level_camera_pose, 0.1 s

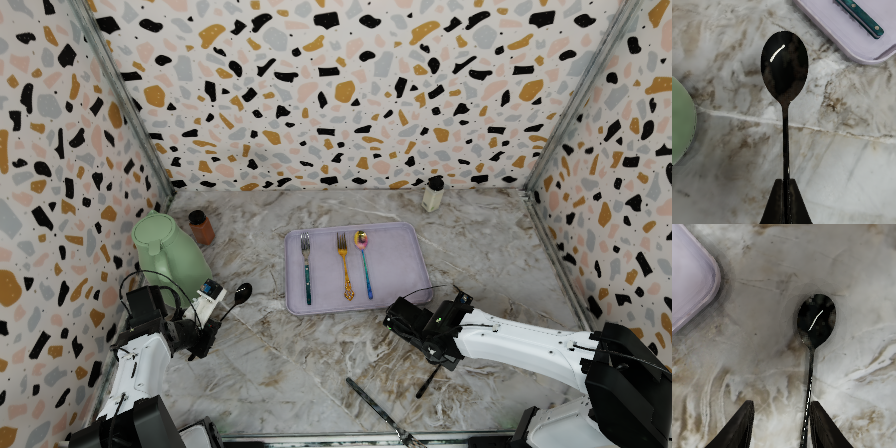R 230 810 329, 28 88 38, 80 1 -61, 39. L -268 801 363, 32 78 54, 87 -1 -50, 5. Camera 875, 0 77 64, 100 0 0
R558703332528588538580501439039 L433700341532578554587499450005

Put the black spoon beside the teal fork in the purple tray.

R562708330531587538575503434040 L433700341532578554587499450000
